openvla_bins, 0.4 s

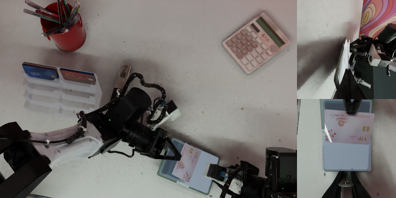R 178 201 774, -59 -2 81, 35 -91 23, 21. L 68 141 746, 82 49 28, 37 -9 -92, 0. Camera 817, -1 -24 -97

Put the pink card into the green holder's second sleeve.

127 128 128 129 128 127 0 128 131 128 129 126 122 0
